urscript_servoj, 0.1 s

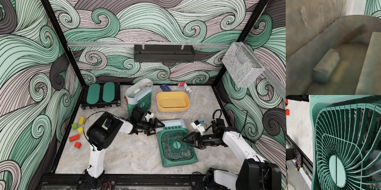R joints -9 71 38 -59 -57 -12, 184 -190 119, 12 83 -54, 10 -55 -83, 93. L joints -33 117 54 25 51 -62, 297 -51 52, -2 -92 -38, 4 -38 92, 88. Camera -120 62 884, 65 0 -76, 0 -100 1
servoj([-0.1528, 1.2381, 0.6586, -1.0331, -0.9974, -0.2105]) # right
rq_move(1) # right
servoj([-0.5757, 2.0444, 0.9339, 0.4420, 0.8905, -1.0812]) # left
rq_move(15) # left

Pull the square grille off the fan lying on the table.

servoj([-0.2546, 1.2760, 0.5993, -1.1074, -1.1864, -0.4093]) # right
rq_move(0) # right
rq_move(28) # left
